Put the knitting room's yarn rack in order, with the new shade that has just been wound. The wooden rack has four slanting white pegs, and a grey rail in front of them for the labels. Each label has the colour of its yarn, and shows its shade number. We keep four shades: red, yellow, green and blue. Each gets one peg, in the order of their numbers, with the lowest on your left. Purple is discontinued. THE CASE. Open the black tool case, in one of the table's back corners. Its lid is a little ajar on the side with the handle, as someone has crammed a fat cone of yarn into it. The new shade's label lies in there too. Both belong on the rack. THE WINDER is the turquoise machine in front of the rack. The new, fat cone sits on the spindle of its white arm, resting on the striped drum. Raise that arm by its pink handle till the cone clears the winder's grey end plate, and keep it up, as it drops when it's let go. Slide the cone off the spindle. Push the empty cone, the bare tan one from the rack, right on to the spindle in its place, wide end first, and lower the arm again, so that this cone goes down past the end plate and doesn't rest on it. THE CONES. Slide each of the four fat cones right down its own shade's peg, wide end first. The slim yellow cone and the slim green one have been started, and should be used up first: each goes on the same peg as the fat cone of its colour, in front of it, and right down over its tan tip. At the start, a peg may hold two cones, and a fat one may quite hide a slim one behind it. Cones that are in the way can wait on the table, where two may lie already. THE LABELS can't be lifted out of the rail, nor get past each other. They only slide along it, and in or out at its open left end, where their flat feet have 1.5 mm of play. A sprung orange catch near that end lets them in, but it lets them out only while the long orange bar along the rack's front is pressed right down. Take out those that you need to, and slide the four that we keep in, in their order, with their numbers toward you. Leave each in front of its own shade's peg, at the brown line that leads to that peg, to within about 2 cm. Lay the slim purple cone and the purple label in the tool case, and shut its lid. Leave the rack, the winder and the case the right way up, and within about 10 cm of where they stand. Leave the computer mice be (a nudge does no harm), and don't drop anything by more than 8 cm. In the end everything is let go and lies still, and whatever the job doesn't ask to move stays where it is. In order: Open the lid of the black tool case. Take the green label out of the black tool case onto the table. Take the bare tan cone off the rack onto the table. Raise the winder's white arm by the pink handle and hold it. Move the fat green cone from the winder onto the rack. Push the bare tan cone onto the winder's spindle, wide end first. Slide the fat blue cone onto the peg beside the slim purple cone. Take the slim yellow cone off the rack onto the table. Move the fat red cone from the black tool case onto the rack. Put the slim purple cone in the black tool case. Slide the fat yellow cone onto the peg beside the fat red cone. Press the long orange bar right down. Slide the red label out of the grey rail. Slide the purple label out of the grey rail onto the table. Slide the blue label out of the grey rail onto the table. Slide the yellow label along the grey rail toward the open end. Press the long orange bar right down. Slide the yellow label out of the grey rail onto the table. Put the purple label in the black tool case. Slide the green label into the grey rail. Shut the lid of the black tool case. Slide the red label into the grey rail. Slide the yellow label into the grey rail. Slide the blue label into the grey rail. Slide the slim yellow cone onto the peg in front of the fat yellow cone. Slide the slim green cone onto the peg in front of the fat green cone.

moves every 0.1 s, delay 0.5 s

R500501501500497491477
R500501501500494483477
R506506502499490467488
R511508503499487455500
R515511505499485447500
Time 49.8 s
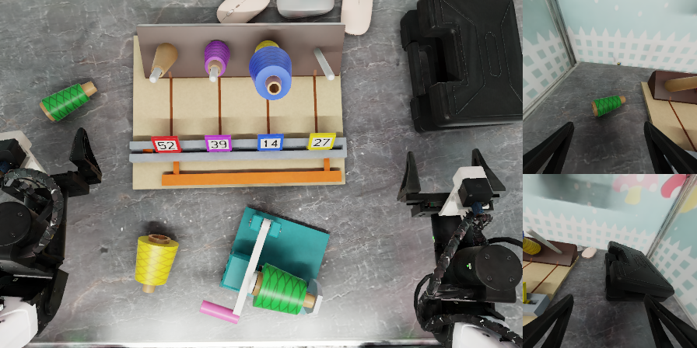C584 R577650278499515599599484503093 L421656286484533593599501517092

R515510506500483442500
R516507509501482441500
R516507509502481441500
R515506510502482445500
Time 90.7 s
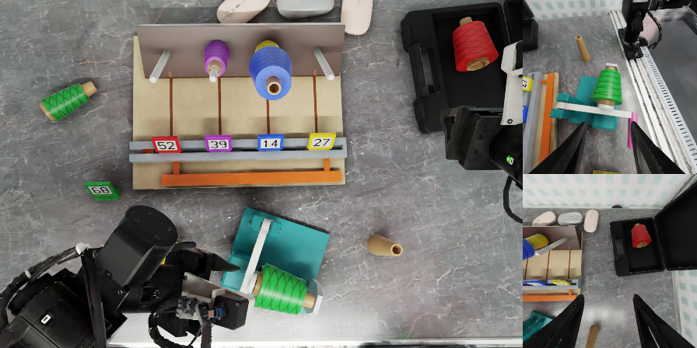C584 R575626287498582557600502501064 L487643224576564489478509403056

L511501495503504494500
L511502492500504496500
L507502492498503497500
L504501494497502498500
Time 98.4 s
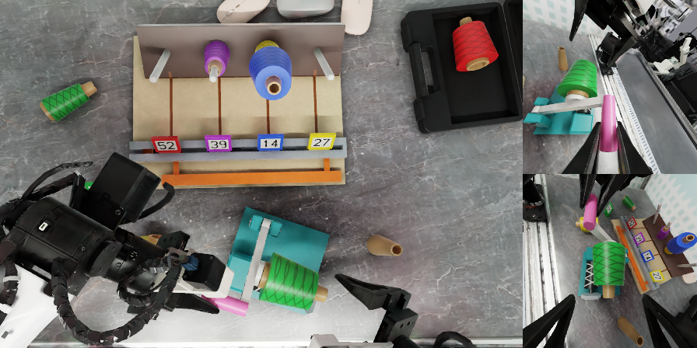C584 R526633223438568540530474592088 L490630225575549456472463411019

R493501506502500501500
R486507512
R481512516
R479518517
R480519517
R486515513502502500500
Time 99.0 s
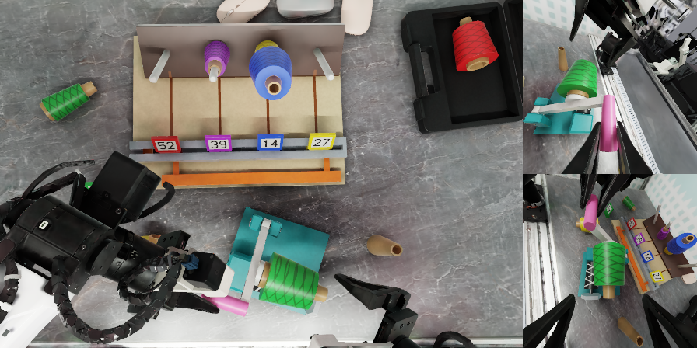C584 R525633224438567540530473592088 L490630225575549455472463412019

R491509509501502500500
R495502507
R498499504
R500499503
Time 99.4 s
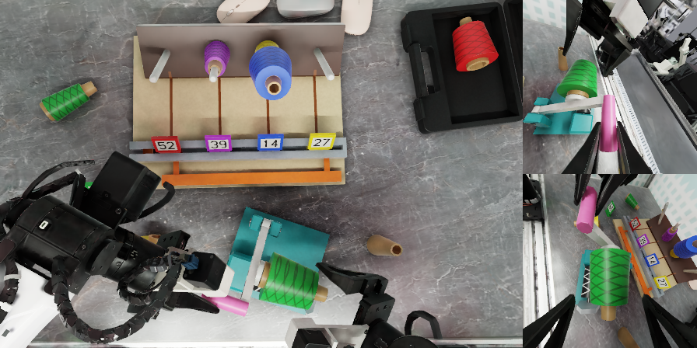C584 R519640227438569538528474593088 L490630225575549455472463412019

R501501502
R501501502500502500460
R501502502500502500460
R501501501500502500460
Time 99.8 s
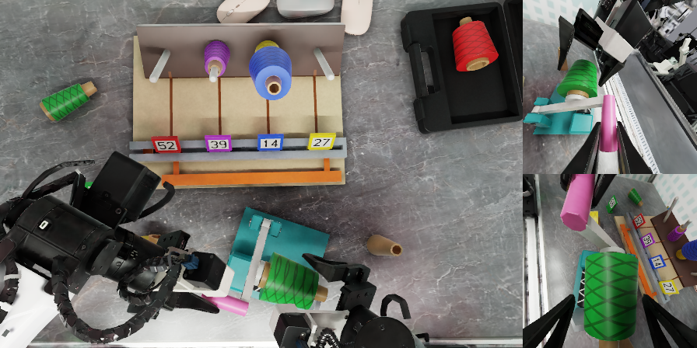C584 R517643229439569538527474593088 L490630225575549455472463412019

R501501500499502500460
R501501500500501500460
R501501500500501499460
R505503496499500499490
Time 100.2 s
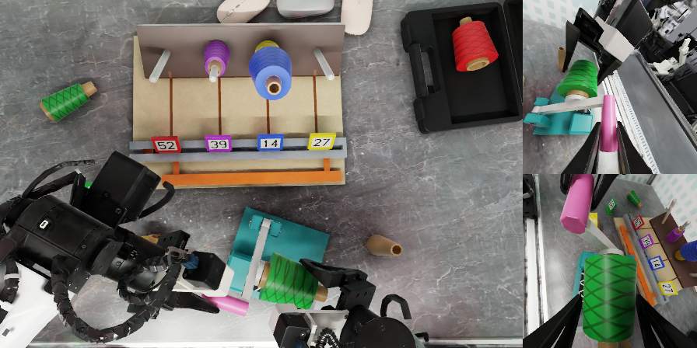C584 R517643229439569538528473592060 L490630225575549455471463412019

R509505493498499498490
R519506487497497497490
R528508482496496496490
R538509475496495496490
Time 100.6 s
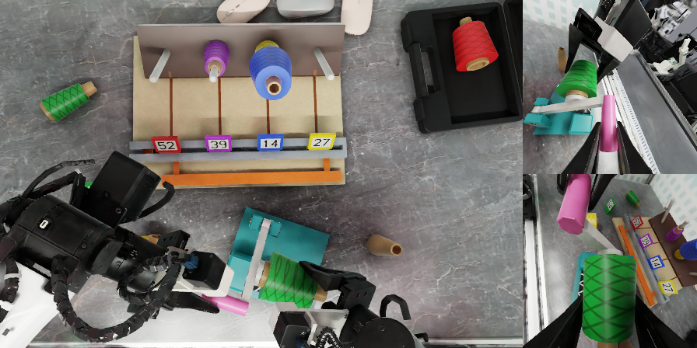C584 R517643229439569539529474592060 L490630225575549455471463412019

R544509471496493497490
R542507472497493497490
R537506473497492497490
R527504476498491498490
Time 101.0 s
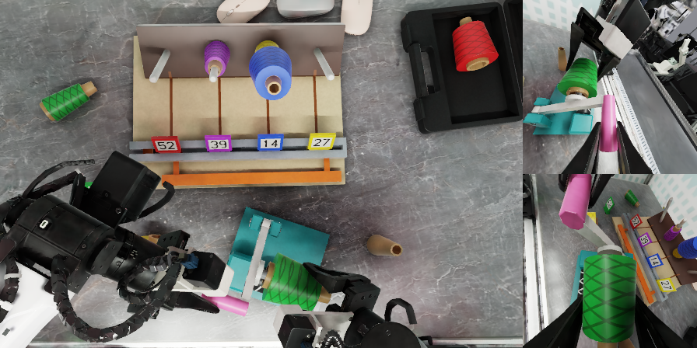C584 R520643228439569539529474592060 L490630225575549455471463412019

R521503477498490499490
R515500478499490501490
R512498479500490502490
R510494482500492503490
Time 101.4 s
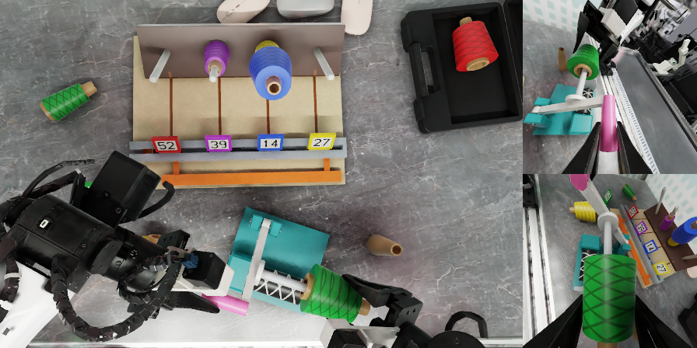C584 R535642224440568541531472591060 L490630225575548455472463412019

R508491486500495504490
R503483499493504509490
R498476511485512514490
R492469528474521519490
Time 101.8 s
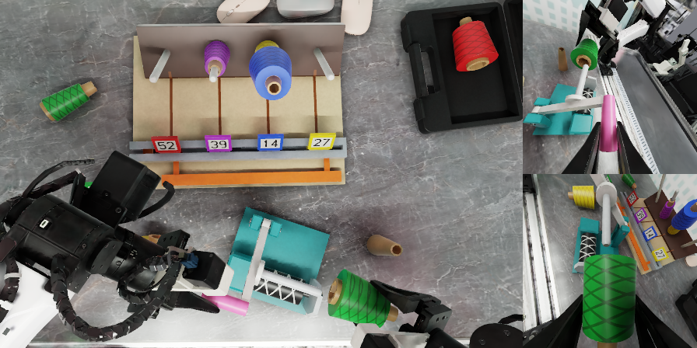C584 R544645221442571541531473591060 L490630225575548455472463412019

R490464540466528522490
R488461550463533522490
R486461555463535522490
R485463556464537521490
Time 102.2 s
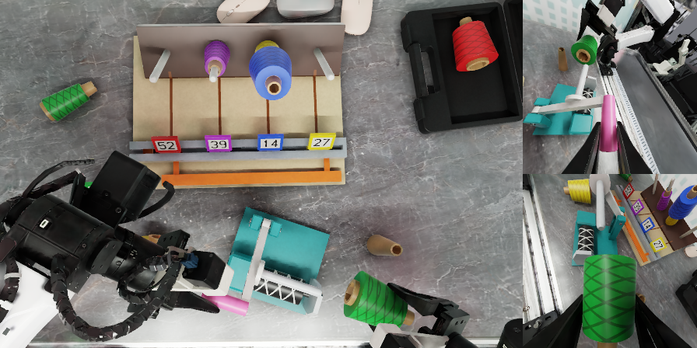C584 R548643222443571541539480590060 L490630225575548455472463412019

R486466556463538520490
R485468555464539520490
R484472554463540520490
R483478552463540521490
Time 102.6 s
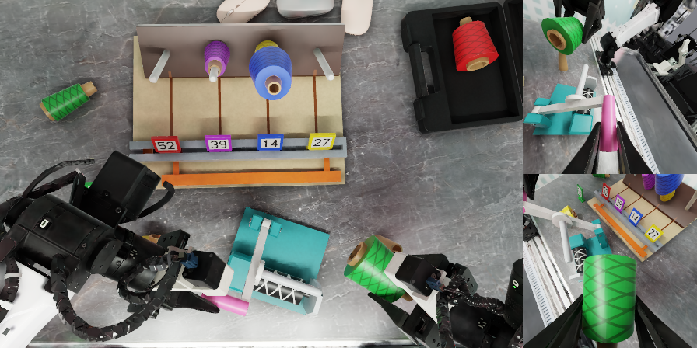C584 R546635238442576529564521574060 L490630225575548455472463412019

R481481552463541521490
R481486552464541523490
R479490551465541524490
R480497547467539524490
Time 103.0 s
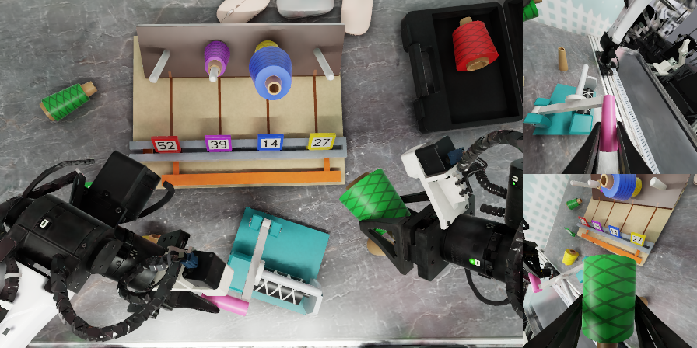C584 R542627259441577526580551532060 L490630225575548455472463412019

R480501547470538524490
R483504538475532522490
R486506531480526519490
R490502520487517514490
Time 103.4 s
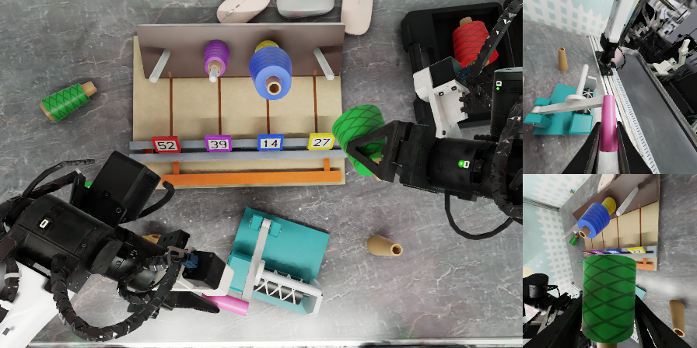C584 R537625278439575525572565478060 L490630225575548455472463412019

R492499513492510510490
R494496507496504507490
R494495503498500505490
R494494502499499504490
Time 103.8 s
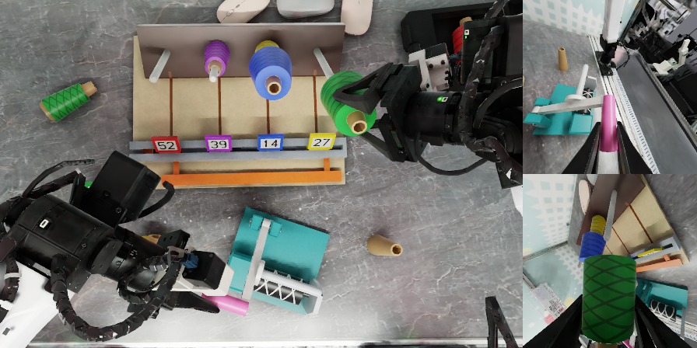C584 R533630290437573526546563437060 L490630225575548455472463412019

R495494502500498504490
R495493502501498503490
R495492501501497503490
R496494501501498503490
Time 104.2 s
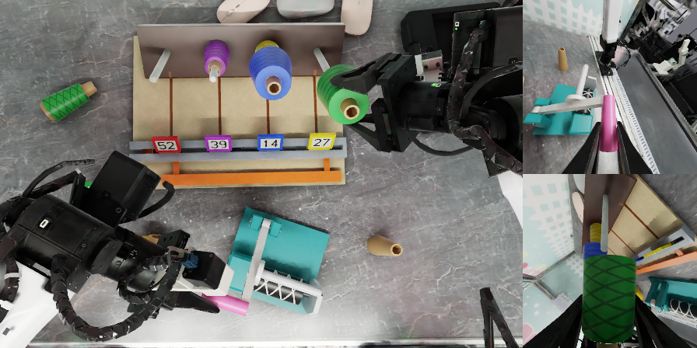C584 R532632293436571527536560428060 L490630225575548455472463412019

R497497499
R499500498
R500501498
R500501499
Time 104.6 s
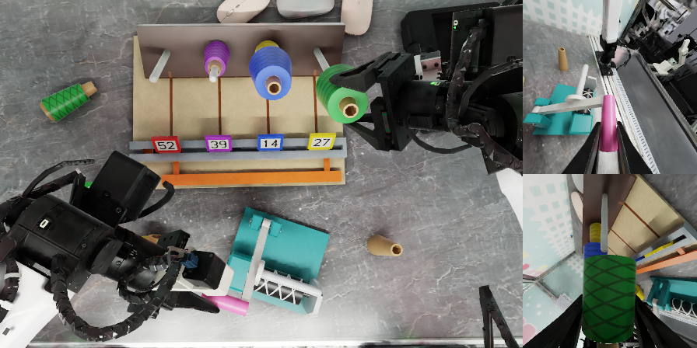C584 R531631293435571527535560428060 L490630225575548455472463412019

R501502499
R501502499
R501502499
R501502499
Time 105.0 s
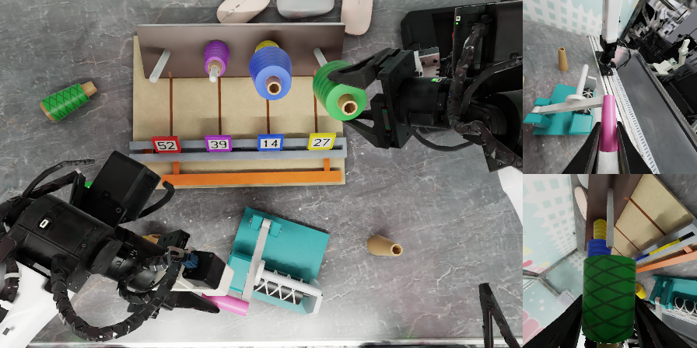C584 R531630294433569527534561429060 L490630225575548455472463412019

R501502499
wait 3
R500503501
R500504503501500500490
R499507507
R499510510
R499510511
R499508510502499500490
R499503508
R499500506
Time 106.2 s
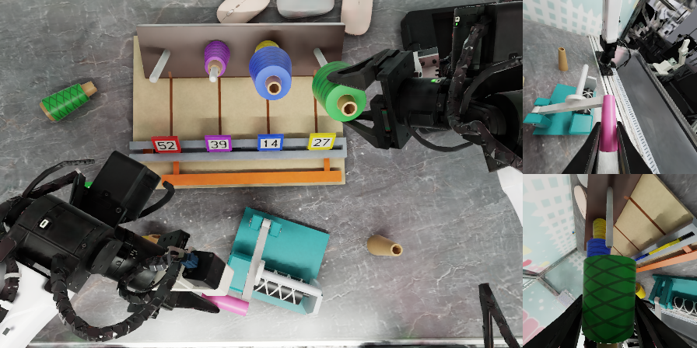C584 R531630293433569526534561429060 L490630226575548455472463412019

R500498506
R500496506
R500496505
R499496505
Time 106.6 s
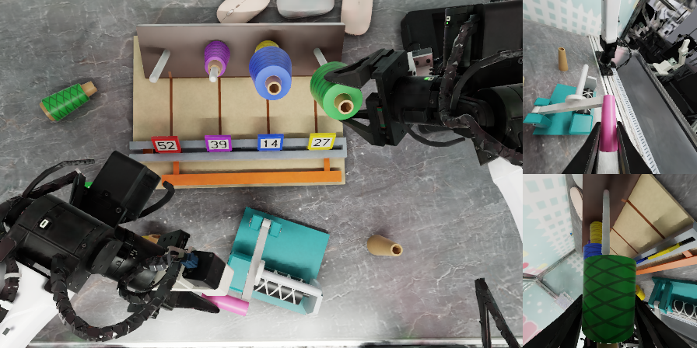C584 R530634295433570525535560428060 L490630226575548455472463412019

R499499509503500501490
R499501511503500501490
R500510518
R500516524503500501490
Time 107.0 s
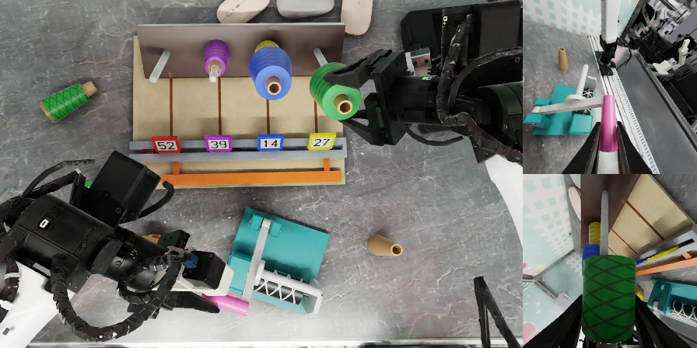C584 R530635295433570525535560428060 L490630226575548455472463412019

R500525532503500501490
R500532537503500500490
R500538539
R499544541
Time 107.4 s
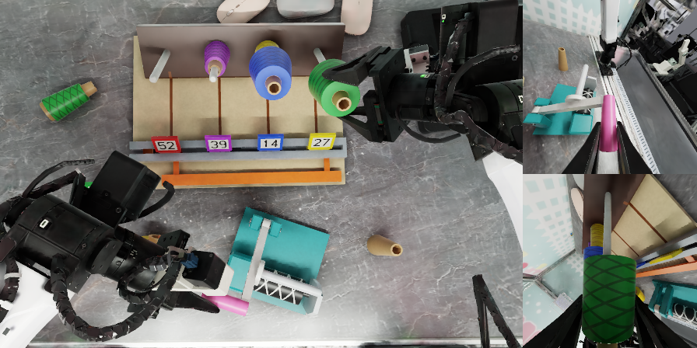C584 R530636297432569526535561429060 L490630226575548455472463412019

R500535533502500500490
R500528527
R500519518
R500514512499500500490
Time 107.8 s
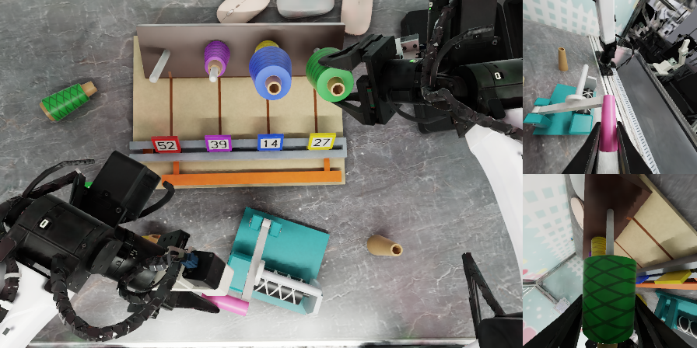C584 R530647307432569526535561429060 L490630226575548455472463412019

R500506506
R500502503
hold
hold
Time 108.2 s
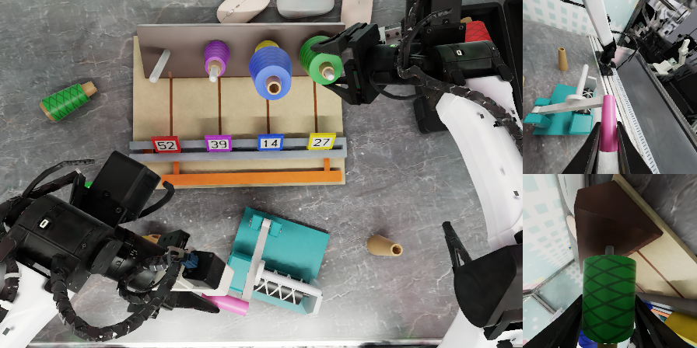C584 R530658317432568527535562430060 L490630226575548455472463412019

hold
R500499500500500500533
R500500500500501500533
R500500500500501500528
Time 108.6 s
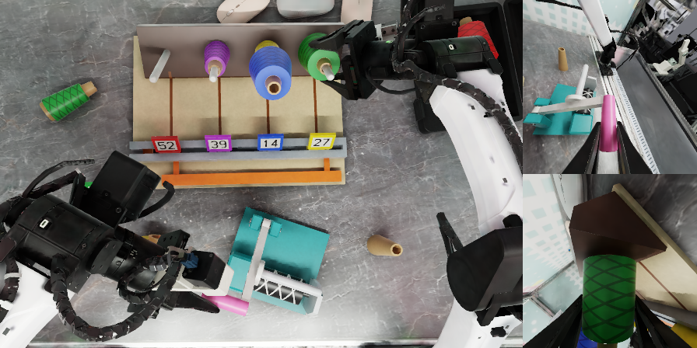C584 R530660318432568526535562430060 L490630226575548455472463412019

hold
hold
hold
hold
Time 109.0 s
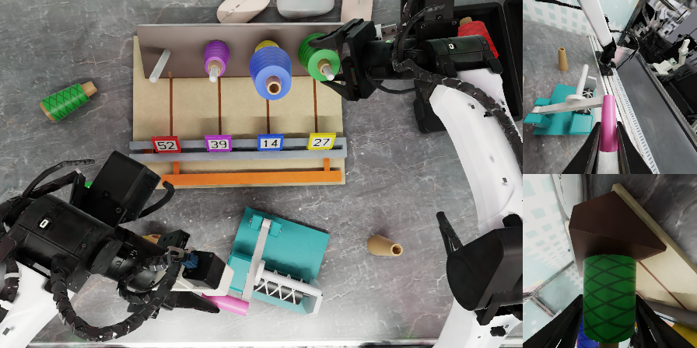C584 R530660318432568526535562430091 L490630226575548455472463412019

hold
R502499496499500499500
R505496494498499499500
R511488490
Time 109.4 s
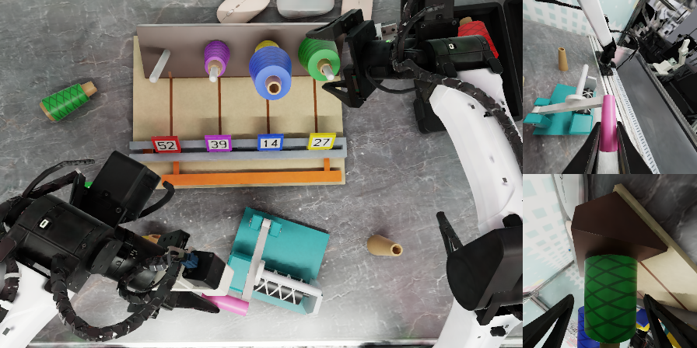C584 R530660318432568527535562430091 L490630226575548455472463412019

R517481487
R525470485
R532459484
R537458470502498500477
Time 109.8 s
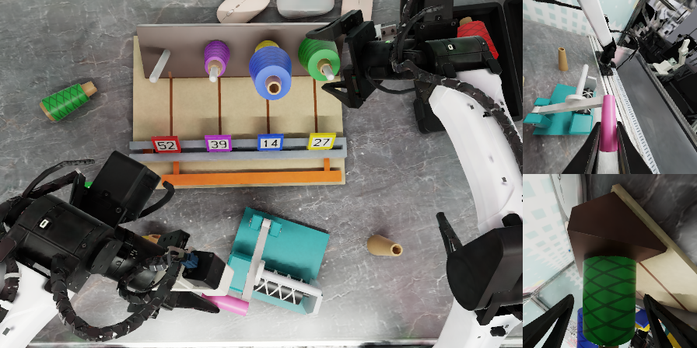C584 R530660318432568526535561429091 L490630226575548455472463412019

R536462457501498499477
R536472434493500495488
R536480420485503491500
R535486413478504488500
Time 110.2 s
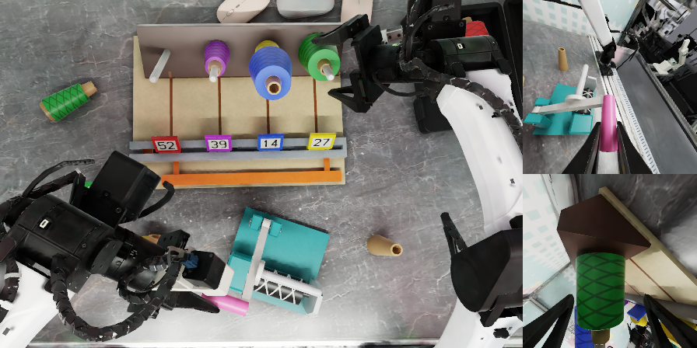C584 R535658315433570524535559427091 L490630226575548455472463412019

R535492410474505486500
R534497408471504486500
R533501405469504487500
R532504406469502489500
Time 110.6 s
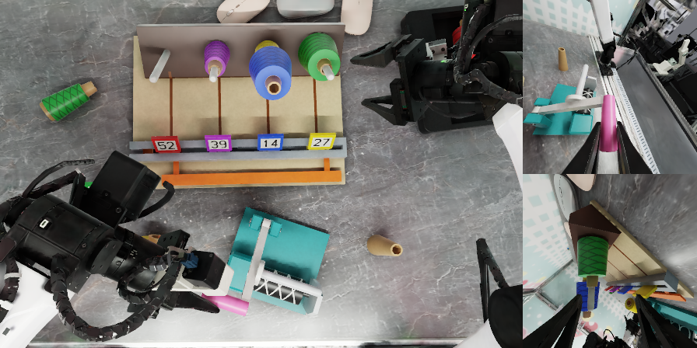C584 R547649300435573523534555424070 L490630226575548455472463412019

R530506407470501490500
R524509416477499493500
R519512424484499495500
R509515442491498497500
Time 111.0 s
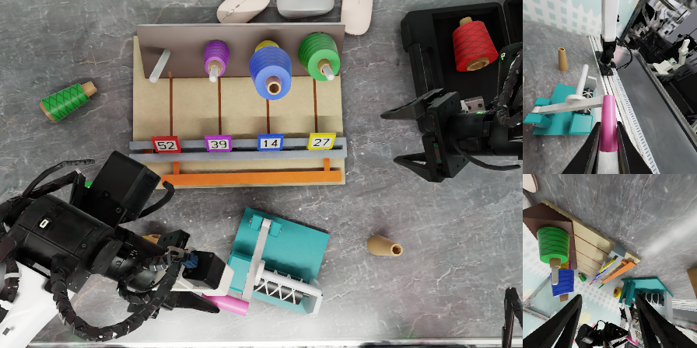C584 R558647276445583508534531411070 L490630226575548455472463412019

R501517458496498498500
R496515474498498498500
R495513483498498498500
R498505491
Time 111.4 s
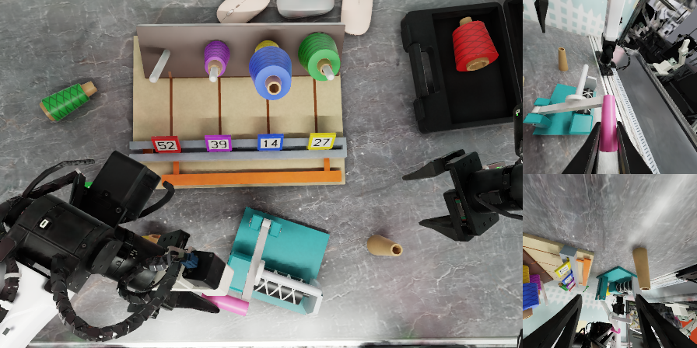C584 R566651253451587491532508406070 L490630226575548455472463412019

R499501493
R500498494
R500498492
R500497491497499499500
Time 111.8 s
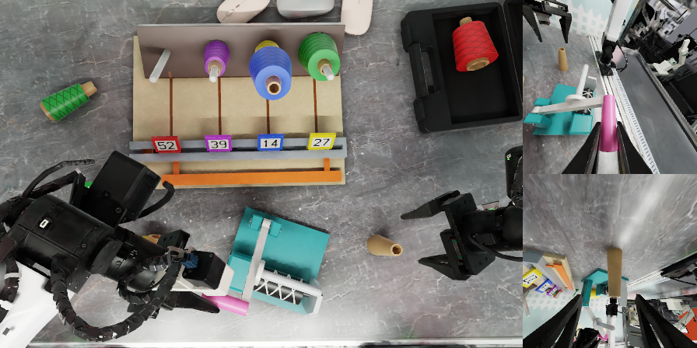C584 R566656243451586487532504405070 L490630226575548455472463412019

R500497491497499499500
R500497491497499499500
R500498491497499499500
R499498492497499500500
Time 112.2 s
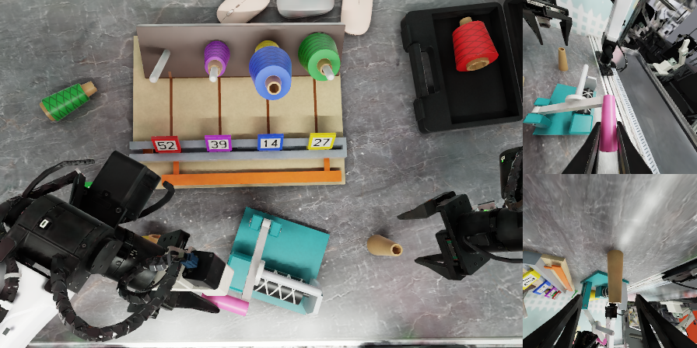C584 R565658243452587488532505405070 L490630226575548455472463412019

R499499495
R500499498
R500500499
hold
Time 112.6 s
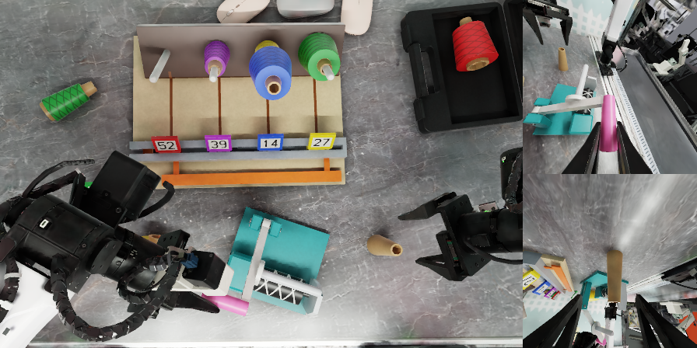C584 R566657242453587488533504406070 L490630226575548455472463412019

hold
hold
R498504502501501500500
R497508503502501500500
